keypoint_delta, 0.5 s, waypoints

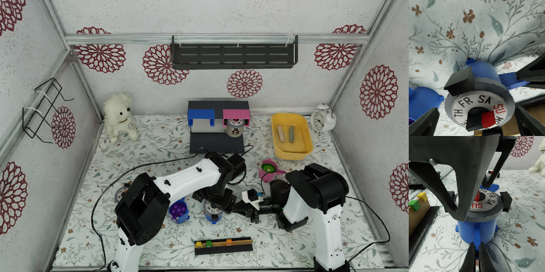R 103 856 365, -99 16 -2, -2 2 100, 7. L 32 816 363, -3 100 -2, 91 2 -41, 87. Camera 897, 0 77 64, 100 0 0

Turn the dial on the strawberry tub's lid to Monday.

R500500500500500507500500494 L483454492472495507624500531
